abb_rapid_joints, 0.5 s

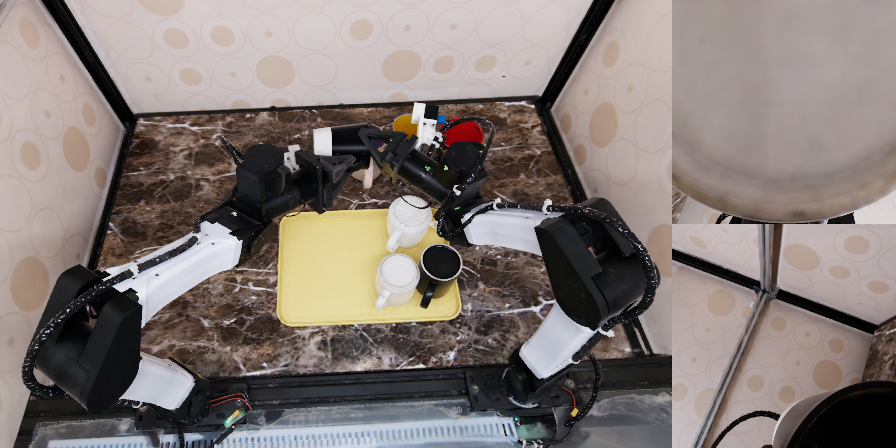R joints 24 98 47 61 -26 75, 409 -40 263, 62 77 15, 33 -9 -94, 13. L joints -34 86 52 22 21 -100, 354 -2 249, 56 -80 -19, 31 -1 95, 14. Camera -111 33 837, 51 -1 -86, -5 -100 -2
T_ROB_R: MoveAbsJ [24.4,98.5,47.5,60.6,-26.4,75.3], vmax, fine, tool0;
T_ROB_R: g_MoveTo 13.1;
T_ROB_L: MoveAbsJ [-33.5,86.2,52.5,21.6,21.0,-100.1], vmax, fine, tool0;
T_ROB_L: g_MoveTo 14.1;

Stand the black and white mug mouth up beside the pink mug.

T_ROB_R: MoveAbsJ [24.1,97.5,48.1,62.7,-27.6,76.0], vmax, fine, tool0;
T_ROB_R: g_MoveTo 0.0;
T_ROB_L: MoveAbsJ [-33.4,86.8,51.6,19.4,21.7,-99.4], vmax, fine, tool0;
T_ROB_L: g_MoveTo 49.5;
